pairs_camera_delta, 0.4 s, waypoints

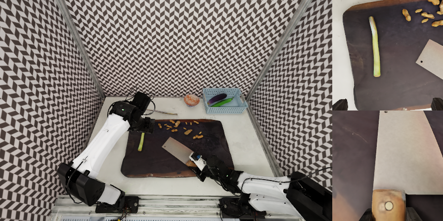R 144 301 813, -62 1 79, 62 -61 50, 36. L -118 85 730, 4 33 94, 99 8 -7, 90. Camera 865, 1 -63 -77

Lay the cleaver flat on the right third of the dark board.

R: position x=+0 y=-14 z=-16 rotation rx=-0.2 ry=-0.1 rz=-0.1 grip=-36 | L: position x=+0 y=-1 z=+0 rotation rx=-0.6 ry=+0.3 rz=+0.2 grip=-1
